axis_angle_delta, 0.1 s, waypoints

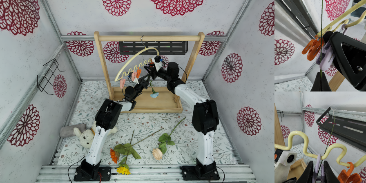R 560 -14 329, 60 80 0, 80 -60 8, 20. L 540 -29 266, 64 -64 43, -72 -31 62, 1. Camera -122 59 891, 64 -1 -77, -1 -100 0

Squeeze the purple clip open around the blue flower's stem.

right position: -0.2 -0.1 -0.2; rotation: -0.95 0.30 0.00 0.8; gripper: 1.7
left position: 0.0 0.0 0.0; rotation: 0.27 -0.96 -0.05 0.4; gripper: 0.0
